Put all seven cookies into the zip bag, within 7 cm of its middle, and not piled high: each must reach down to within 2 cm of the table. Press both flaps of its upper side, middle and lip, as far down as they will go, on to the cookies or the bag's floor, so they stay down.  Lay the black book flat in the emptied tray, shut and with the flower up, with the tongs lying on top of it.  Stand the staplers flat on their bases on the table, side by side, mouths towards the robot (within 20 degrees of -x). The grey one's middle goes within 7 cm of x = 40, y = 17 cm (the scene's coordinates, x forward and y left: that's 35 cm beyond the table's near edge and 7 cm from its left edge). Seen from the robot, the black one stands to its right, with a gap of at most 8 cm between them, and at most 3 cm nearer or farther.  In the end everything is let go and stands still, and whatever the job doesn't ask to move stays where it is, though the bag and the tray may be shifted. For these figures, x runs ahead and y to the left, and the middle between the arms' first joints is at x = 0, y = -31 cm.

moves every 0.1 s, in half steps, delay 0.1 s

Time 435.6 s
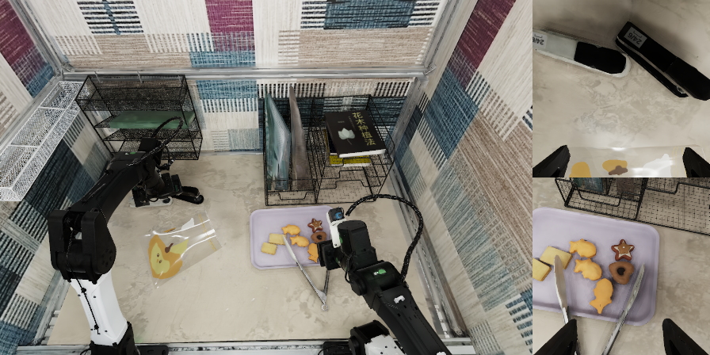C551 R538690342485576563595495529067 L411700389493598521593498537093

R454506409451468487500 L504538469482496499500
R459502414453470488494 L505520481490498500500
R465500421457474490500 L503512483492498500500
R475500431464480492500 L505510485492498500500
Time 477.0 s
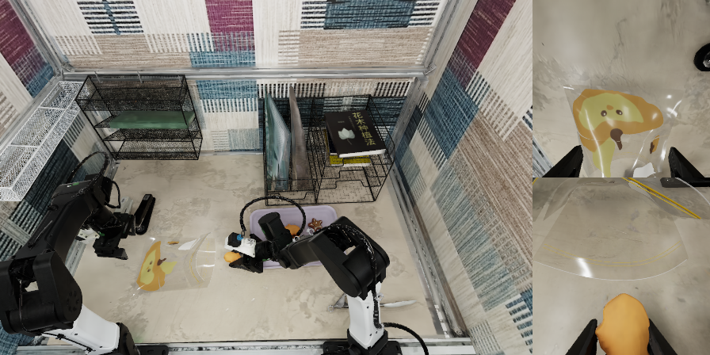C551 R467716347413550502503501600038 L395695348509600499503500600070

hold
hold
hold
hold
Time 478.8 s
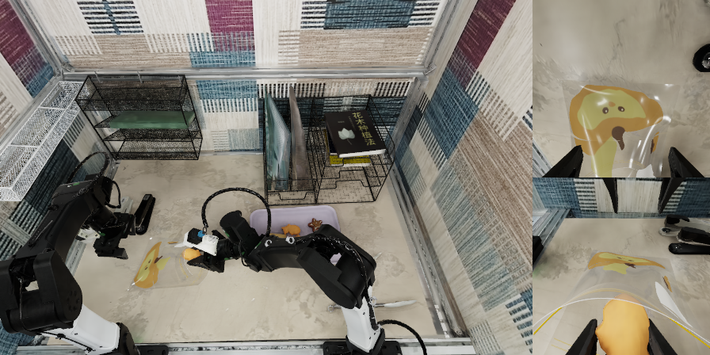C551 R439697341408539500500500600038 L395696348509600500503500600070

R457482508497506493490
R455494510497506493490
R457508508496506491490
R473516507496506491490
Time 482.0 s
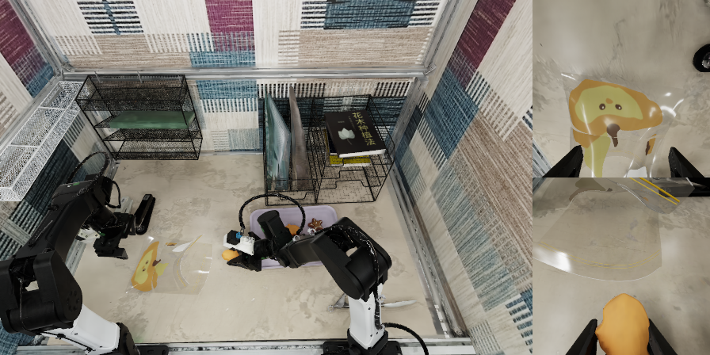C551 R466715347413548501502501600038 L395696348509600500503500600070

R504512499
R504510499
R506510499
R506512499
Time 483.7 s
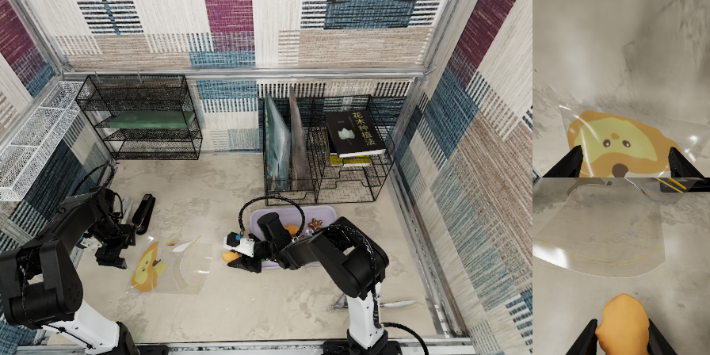C551 R467716347413549502503501600038 L388712346504600496508504600070

L454564527511510516500
L466552525511508514500
L476540523510506510500
R481508483488494490490 L484530521510502508500
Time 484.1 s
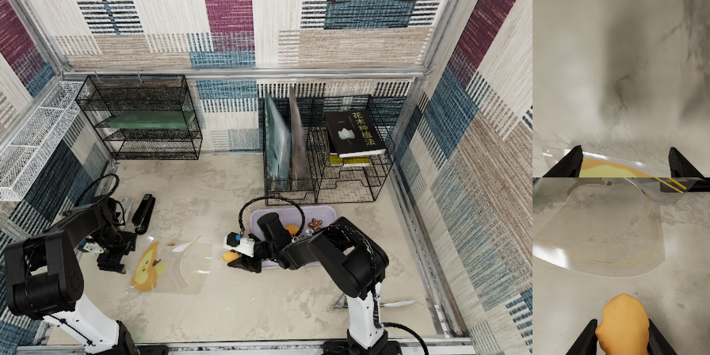C551 R467716347413549502503501600038 L385721347500600496512503599070

R461514467474490480490 L489528518507502507500
R444520453465486474490 L490520514505500505500
R442522450460486469490 L492510512505500505500
R452530450457488465490 L498502511505500503500
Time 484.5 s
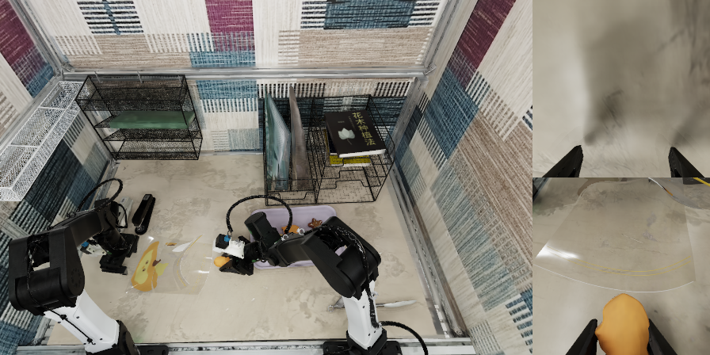C551 R458717341418556490496513599038 L385724348499600498512502599070

R458534451455490464490 L503500507
R468528461466494472490 L509498504
R476520470478496482490 L513498504
R480510479486500488490 L517496505
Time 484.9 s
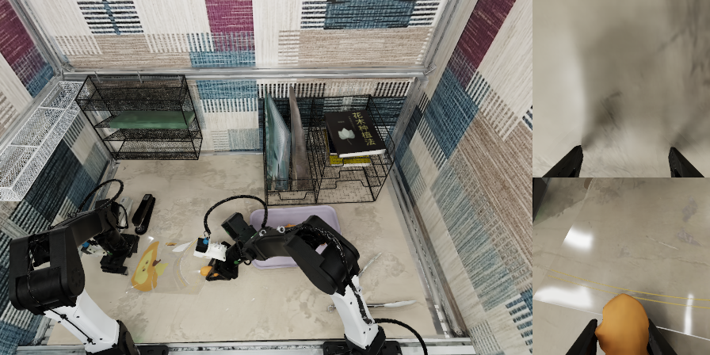C551 R450722336426563476494529596038 L386725348499600497512503599070

R474504491493500493490 L516494507505498503500
R459498499498502498490 L510492508507498505500
R451496501500502502490 L504490509507498503500
R450494503510504512490 L501490508507498503500
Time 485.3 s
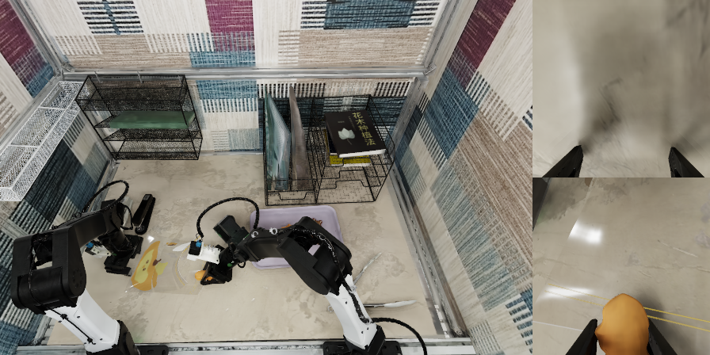C551 R444722334427563474494531595038 L388726347499600497512503599070

R447490508523506524490 L500488508507498503500
R443486513531508535490 L501488508507500503500
R442486515536508540490 L500486510507500503500
R437480520539508544490 L500488510507500503500
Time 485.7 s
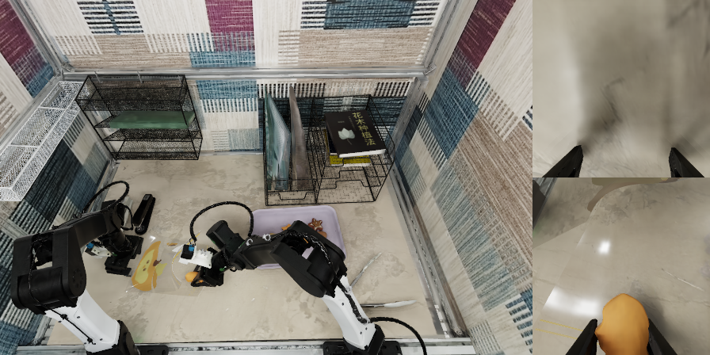C551 R437722333418555483492518598038 L388725347498600498512502599070

R435474522541510545490 L500490508
R451476519531508535490 L499494506
R469476518521506523490 L501498504
R485478515511504514514
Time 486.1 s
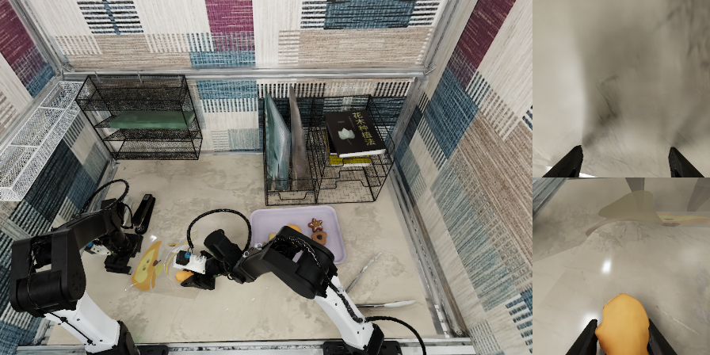C551 R430721334411545491493504600038 L388724348497600500512501599070

R492482514508504509511
R496486511505504507510
R498492509503504506500
R499494506
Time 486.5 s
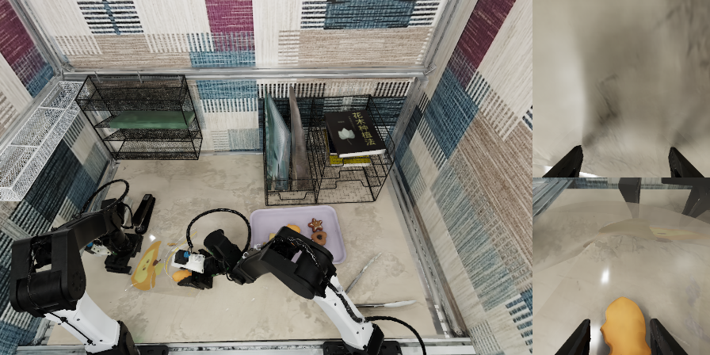C551 R429720336410542493493502600049 L388724348497600500512501599070

R501498504
R521480504
R539460503
R562446505499508496500
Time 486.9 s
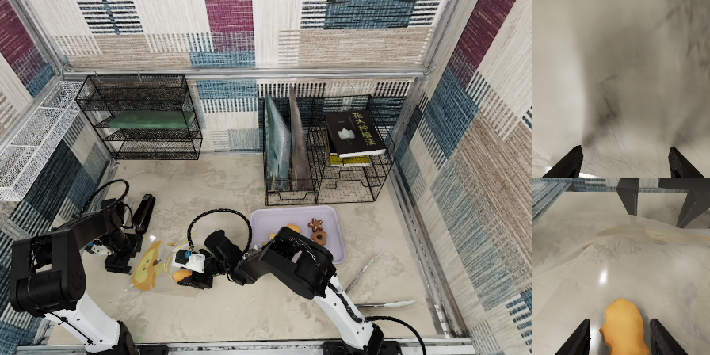C551 R433721335410544494495503600049 L388724348497600500512501599070

R571420511502514498500
R576414514502518498500
R553440510499514496500
R559458509497516493500
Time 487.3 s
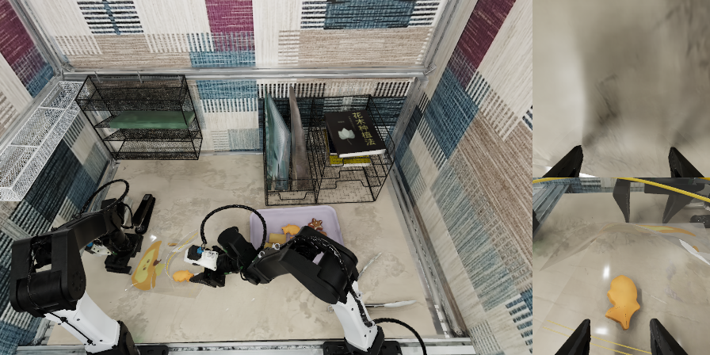C551 R442710336410544501502502600049 L388724348497600500512501599070

R569470509494518489500
R589468506493522487500
R563464513497516493500
R562466517499516494500
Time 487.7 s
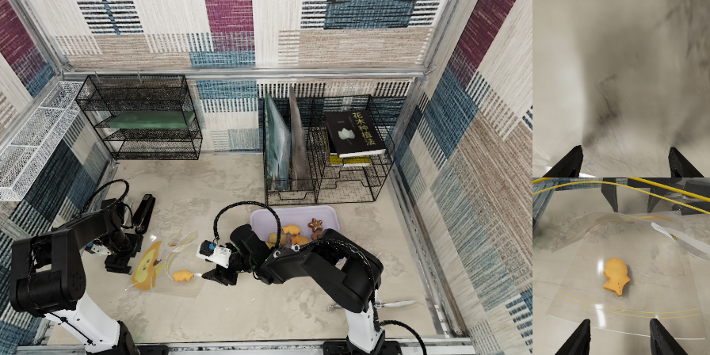C551 R453707337413548508511504599049 L388724348497600500512501599070

R570480517496518491500
R591490518493522487500
R568486516496516491500
R566486516497516493500
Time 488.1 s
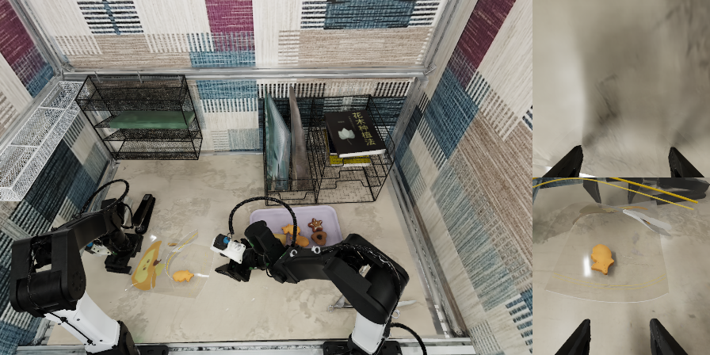C551 R465705341416552517522504597049 L388724348497600500512501599070

R572494517497516493500
R589498518494518489500
R568492516497514493500
R564490516497512493506
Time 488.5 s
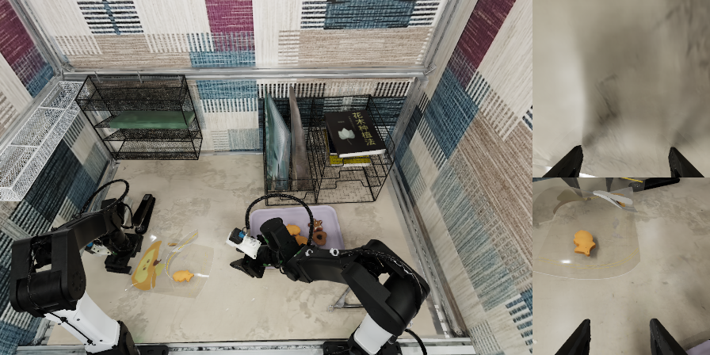C551 R475705345420555523532506595049 L388724348497600500512501599070

R572494515496512491506
R586498514496516489500
R567496508499510492500
R564496504498508490500
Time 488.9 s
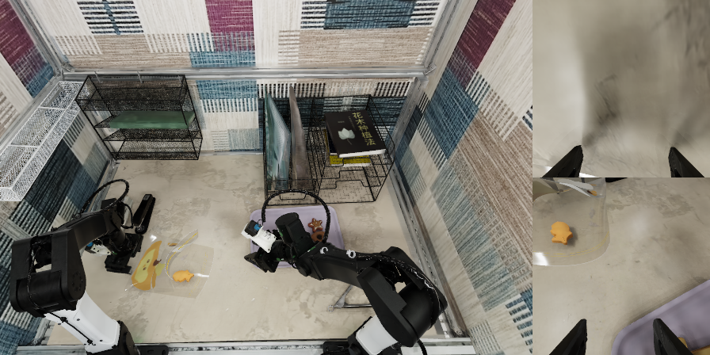C551 R486704349424558531542506591054 L388724348497600500512500599070

R571498507496510491500
R585498510496514489500
R566496506497508493500
R561498501497506493505
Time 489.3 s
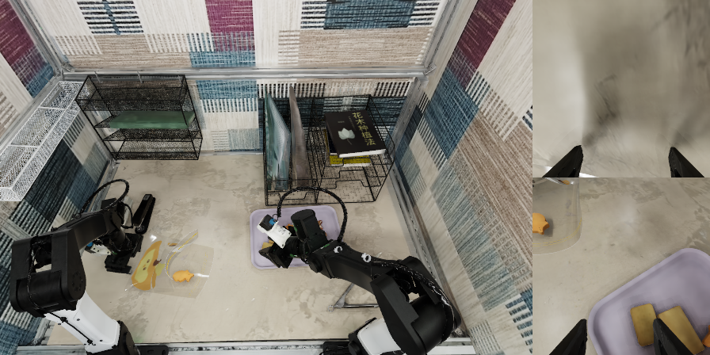C551 R498704353430561537551505586054 L388724348497600500512500599070

R567502502494506491505
R580498503494510491500
R561496499495506493500
R556494496495504493500
